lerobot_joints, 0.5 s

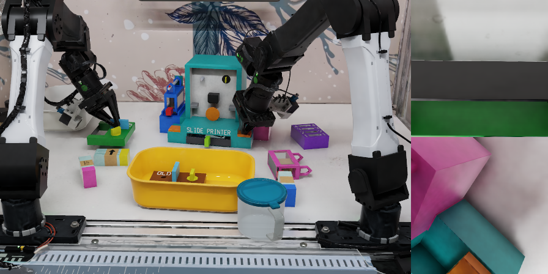R joints 29 106 67 -22 1 95, 385 -97 49, 43 22 -88, -81 -34 -48, 0. L joints 1 125 98 -66 32 -83, 406 226 59, -3 -53 -84, 100 -7 1, 8. Camera -704 -27 467, 93 2 -37, 3 -100 0
{"right_j1.pos": 28.9, "right_j2.pos": 105.8, "right_j3.pos": 67.3, "right_j4.pos": -22.3, "right_j5.pos": 1.0, "right_j6.pos": 94.5, "right_grip.pos": 0, "left_j1.pos": 0.8, "left_j2.pos": 124.7, "left_j3.pos": 97.6, "left_j4.pos": -66.0, "left_j5.pos": 32.2, "left_j6.pos": -83.3, "left_grip.pos": 8}

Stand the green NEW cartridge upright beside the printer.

{"right_j1.pos": 28.9, "right_j2.pos": 106.7, "right_j3.pos": 67.3, "right_j4.pos": -21.8, "right_j5.pos": 1.3, "right_j6.pos": 94.7, "right_grip.pos": 0, "left_j1.pos": 0.7, "left_j2.pos": 125.9, "left_j3.pos": 94.4, "left_j4.pos": -61.8, "left_j5.pos": 32.0, "left_j6.pos": -83.0, "left_grip.pos": 0}
